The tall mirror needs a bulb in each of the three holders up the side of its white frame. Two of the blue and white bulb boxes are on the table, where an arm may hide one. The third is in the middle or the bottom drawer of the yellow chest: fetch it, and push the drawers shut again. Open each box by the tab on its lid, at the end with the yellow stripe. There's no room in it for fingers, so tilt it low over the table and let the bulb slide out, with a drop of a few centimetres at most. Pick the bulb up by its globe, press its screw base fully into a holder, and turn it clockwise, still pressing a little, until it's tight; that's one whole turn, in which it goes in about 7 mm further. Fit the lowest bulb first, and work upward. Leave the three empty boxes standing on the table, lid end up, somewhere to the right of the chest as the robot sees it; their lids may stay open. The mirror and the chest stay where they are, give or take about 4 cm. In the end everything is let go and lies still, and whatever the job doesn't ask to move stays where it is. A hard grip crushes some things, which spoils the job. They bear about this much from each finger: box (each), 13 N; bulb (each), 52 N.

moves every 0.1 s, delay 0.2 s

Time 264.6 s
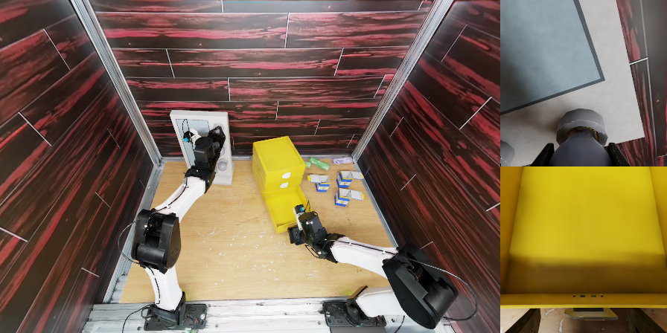C549 R549709346482576562596500528068 L465632415509501600552415496041

L500501501508498582500
L500501501508498582500
L499501501508498582500
L499501501508498582500
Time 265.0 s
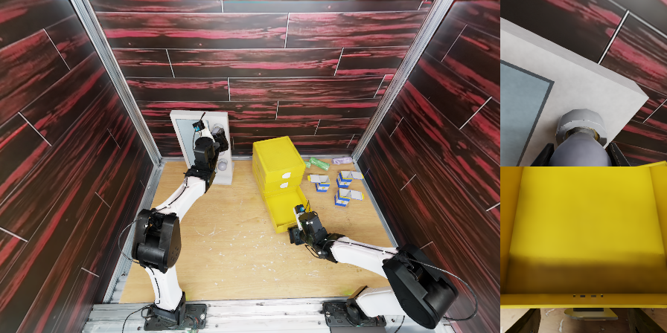C549 R549709346482576562596500528068 L466632415509501600596474492041

L499501501508498581500
L499501501507498581500
L499501501507499581500
L499501501507499582500
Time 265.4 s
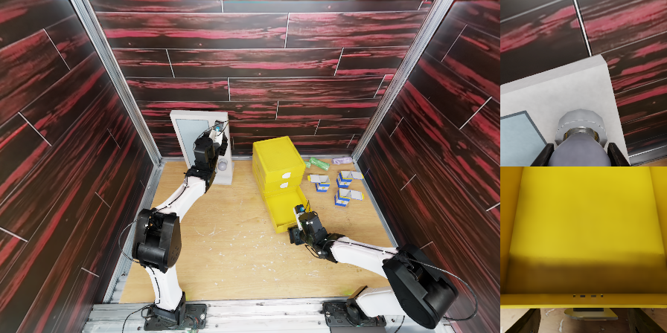C549 R549709346482576562596500528068 L466632416508500600583555493041

L499501501507499582500
L499501501505499560500
L499501501503500538500
L499501501502501520500
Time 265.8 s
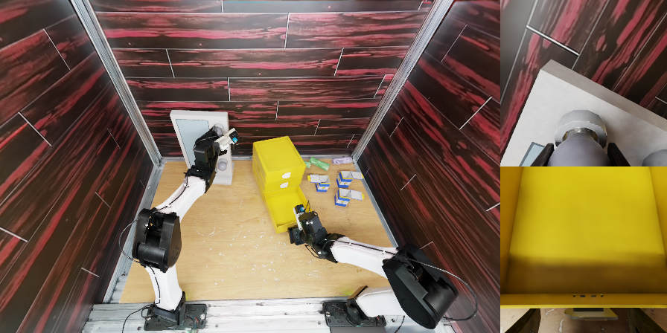C549 R549709346482576562596500528068 L466633416507500600535594497041

L499502501501501511500
L499502500500501507500
L499502500500501504500
hold
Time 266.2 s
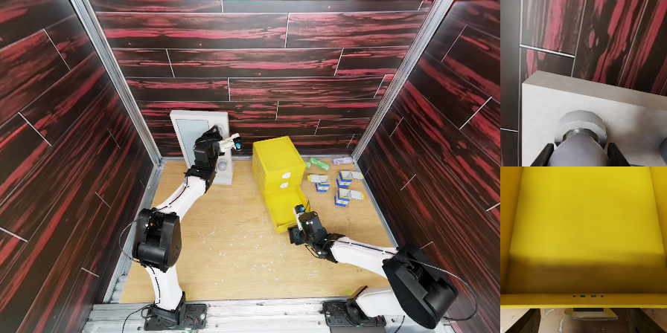C549 R549709346482576562596500528068 L466633416507500600520598499041

hold
hold
hold
hold
